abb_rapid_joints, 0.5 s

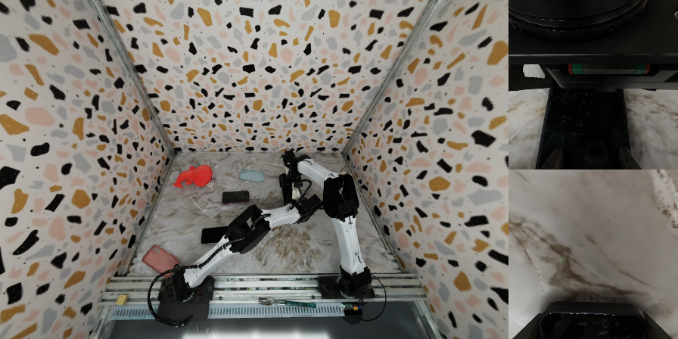R joints 19 138 113 -57 3 18, 473 -152 14, 15 -1 -99, 1 -100 1, 74. L joints -61 150 119 -26 -46 -48, 391 -158 25, 81 1 -59, 1 -100 1, 44. Camera -54 61 794, 64 -2 -77, -1 -100 1
T_ROB_R: MoveAbsJ [18.9,137.7,112.7,-56.9,3.2,18.4], vmax, fine, tool0;
T_ROB_R: g_MoveTo 74.3;
T_ROB_L: MoveAbsJ [-61.4,150.0,118.8,-25.7,-45.7,-47.9], vmax, fine, tool0;
T_ROB_L: g_MoveTo 43.5;

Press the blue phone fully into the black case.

T_ROB_R: MoveAbsJ [18.8,137.7,112.9,-57.0,3.2,18.3], vmax, fine, tool0;
T_ROB_R: g_MoveTo 93.7;
T_ROB_L: MoveAbsJ [-61.6,151.5,119.2,-28.9,-44.5,-47.4], vmax, fine, tool0;
T_ROB_L: g_MoveTo 42.1;
